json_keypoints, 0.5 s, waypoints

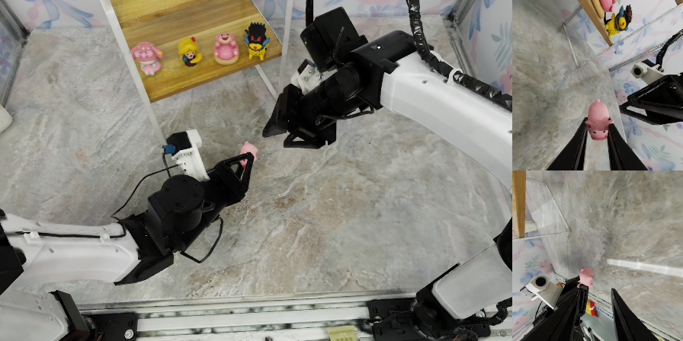R 296 -58 158, 7 56 -83, -16 -81 -56, 41. L 269 6 121, 78 -58 -24, -15 -54 83, 28. Camera -41 -4 701, 45 -2 -89, -5 -100 0
{"right": {"points": [287.3, -125.7, 256.6, 300.4, -33.6, 174.8, 290.7, -83.2, 140.3]}, "left": {"points": [175.6, 75.6, 150.1, 265.4, -7.0, 140.9, 272.6, 19.0, 101.5]}}

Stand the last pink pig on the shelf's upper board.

{"right": {"points": [243.0, -190.8, 268.4, 283.3, -113.7, 180.3, 292.0, -169.7, 156.7]}, "left": {"points": [187.2, 76.5, 195.9, 288.1, 14.3, 166.9, 292.4, 49.4, 140.2]}}
